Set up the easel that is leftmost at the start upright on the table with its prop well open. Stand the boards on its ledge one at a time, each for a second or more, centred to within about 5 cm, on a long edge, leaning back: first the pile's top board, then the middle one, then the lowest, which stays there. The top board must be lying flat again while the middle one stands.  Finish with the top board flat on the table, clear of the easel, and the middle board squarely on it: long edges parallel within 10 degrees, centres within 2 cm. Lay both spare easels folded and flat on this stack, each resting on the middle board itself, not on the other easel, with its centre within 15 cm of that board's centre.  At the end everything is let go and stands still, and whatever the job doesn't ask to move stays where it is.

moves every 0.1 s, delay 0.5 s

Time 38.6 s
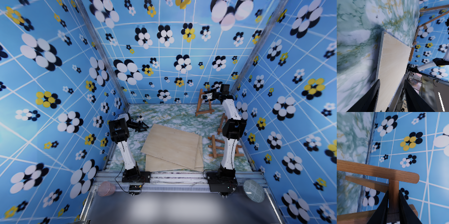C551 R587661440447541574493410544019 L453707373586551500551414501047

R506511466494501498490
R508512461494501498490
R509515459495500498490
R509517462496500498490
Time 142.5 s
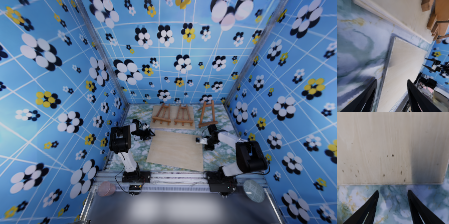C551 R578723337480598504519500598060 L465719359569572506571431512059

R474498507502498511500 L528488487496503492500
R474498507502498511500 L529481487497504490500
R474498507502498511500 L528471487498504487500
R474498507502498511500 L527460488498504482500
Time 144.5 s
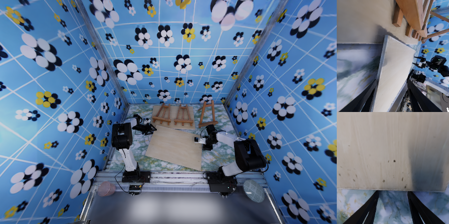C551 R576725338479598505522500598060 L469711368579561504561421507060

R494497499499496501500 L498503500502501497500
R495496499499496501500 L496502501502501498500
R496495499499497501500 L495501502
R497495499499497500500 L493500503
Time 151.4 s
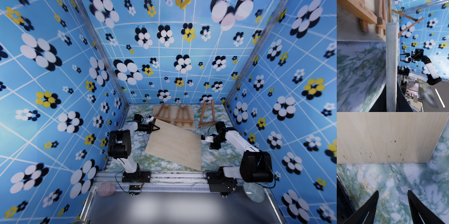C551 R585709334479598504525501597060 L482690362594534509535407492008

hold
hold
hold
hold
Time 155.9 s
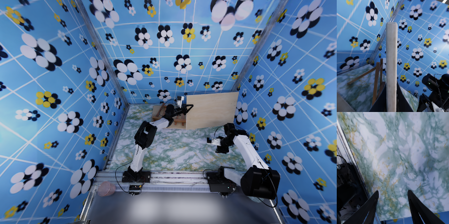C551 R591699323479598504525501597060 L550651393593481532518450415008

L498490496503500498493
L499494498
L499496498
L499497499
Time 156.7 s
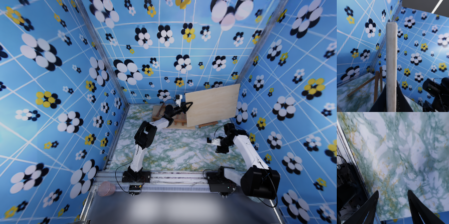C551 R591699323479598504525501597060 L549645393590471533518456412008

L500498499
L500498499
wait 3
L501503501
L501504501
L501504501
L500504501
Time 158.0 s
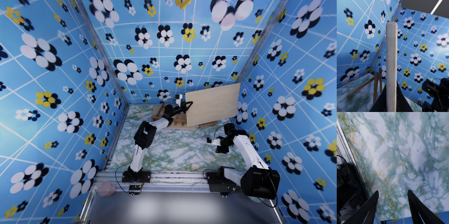C551 R591699323479598504525501597060 L548644393590470533518456412008

L505524520498500501493
L505526522497500501493
L507537529496499502493
L507546531494499503493
L508547530494500503493
L506539523494500503493
L504532519495501502493
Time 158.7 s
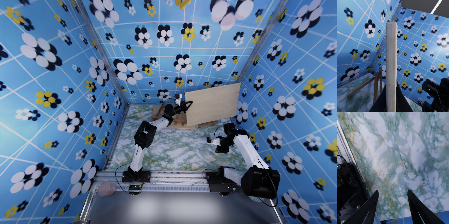C551 R591699323479598504525501597060 L549644394589470533518457412008

L502526517497501501493
L502525513
L501528509
L502528506498502501493
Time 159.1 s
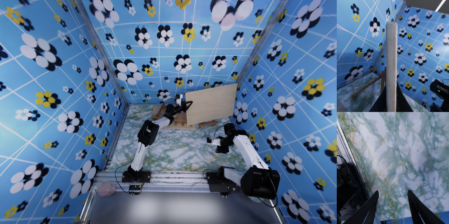C551 R591699323479598504525501597060 L550651401589472536521455413008

L503528503498503500493
L503527501498503500493
L503529500
L503531499498502500493
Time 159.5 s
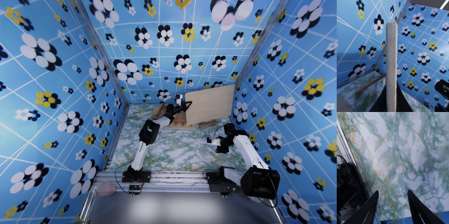C551 R591699323479598504525501597060 L550655405589474537522454414008

L503533499498502501493
L503533500497502501493
L504533501497502501493
L504531501497502501493
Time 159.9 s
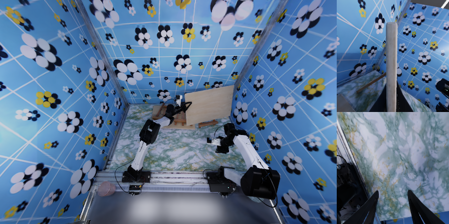C551 R591699323479598504525501597060 L550656405589474537522454414008

L504530501497502501493
L503529501497502501493
L503529501497502501493
L503527501496502502493
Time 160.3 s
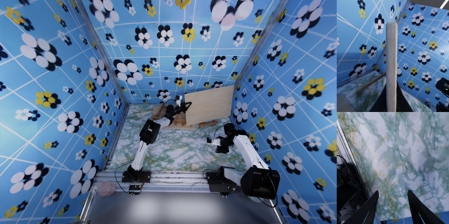C551 R591699323479598504525501597060 L550657405589473537522455414008

L503522501496502502493
L502514501497501502493
L501506502
L501506501
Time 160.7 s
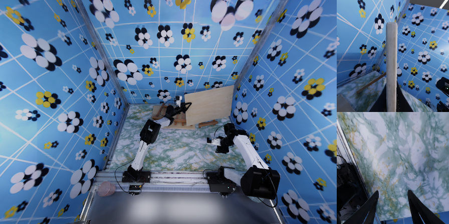C551 R591699323479598504525501597060 L550658405589472536521455413008

L501505501
L501505501
L501505501
L501505501
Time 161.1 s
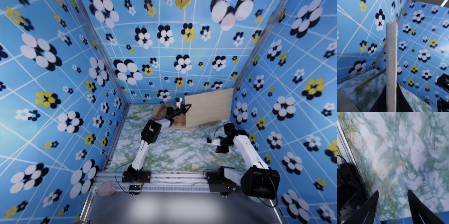C551 R591699323479598504525501597060 L550663404590473535520454414008

L501505501
L501505501
L501505501
L501505501
L501505501
L501505501
L501504501
L501504501
L501504501
L501504501
L499509505497499502540
L497514509496497503540
L496515509496497503540
L495516508496498504525
L482516503496498504518
L470516499496499504507
L459512493496500503500
L456495487
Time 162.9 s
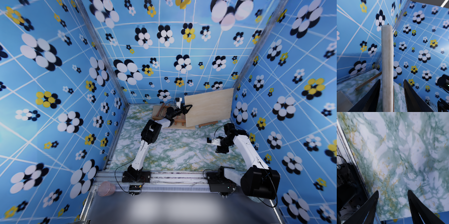C551 R591699323479598504525501597060 L550663405589472536521454414048

L460480482503503499500
L471475480504504499500
L478480481504505500500
L483490482502505501500
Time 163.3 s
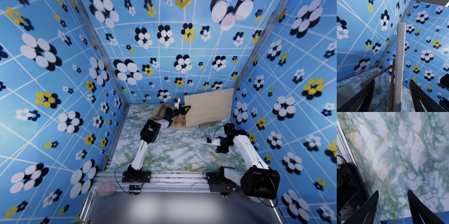C551 R591699323479598504525501597060 L547666406588475539523452416069

L484496485500504502500
L485497487500504502500
L487496488500503502500
L489495488500503502500
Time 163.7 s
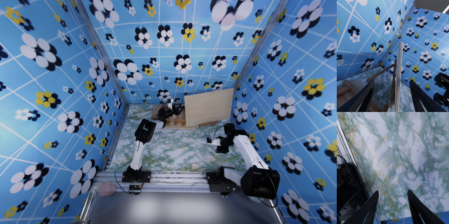C551 R591699323479598504525501597060 L532665405587474541525451416069

L490496489500503502500
L491496489499503502500
L490497490499502502500
L492498491
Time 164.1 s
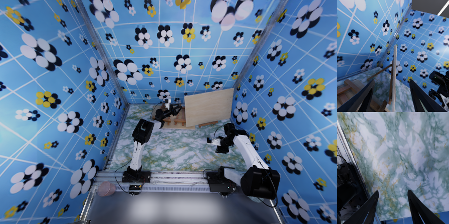C551 R591699323479598504525501597060 L527663402588473539523452415069

L494499492
L497500493
L498502494499502502500
L498502494498502502500
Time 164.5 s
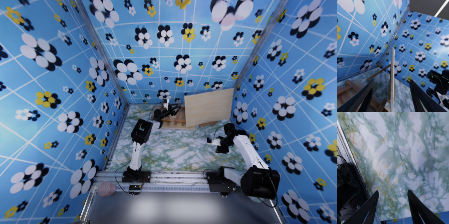C551 R591699323479598504525501597060 L524661401588472538521453414069

L498502495498502502500
L498502496
L499501498
L500502499
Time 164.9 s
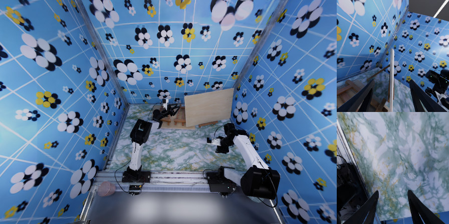C551 R591699323479598504525501597060 L523660400588472537521453414069

L501504501
L500504501
L500503501
hold
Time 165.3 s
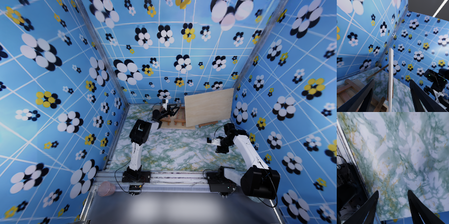C551 R591699323479598504525501597060 L522660399589472536520453414069

hold
hold
hold
hold
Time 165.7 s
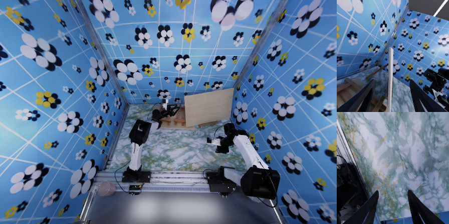C551 R591699323479598504525501597060 L522661399590473536520452414069

hold
hold
hold
hold
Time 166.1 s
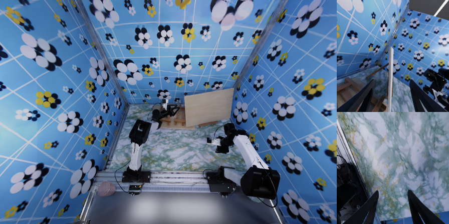C551 R591699323479598504525501597060 L522661399590474536520452415069

hold
hold
hold
hold
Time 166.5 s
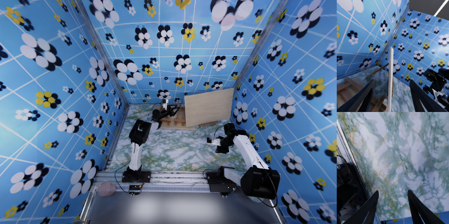C551 R591699323479598504525501597060 L522661399590474536520452415069

hold
hold
hold
hold
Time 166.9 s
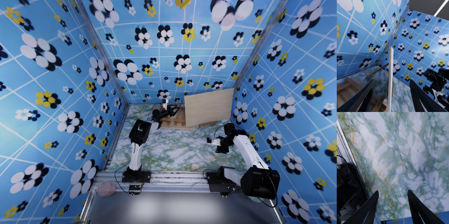C551 R591699323479598504525501597060 L522661399590474536520452415069

done
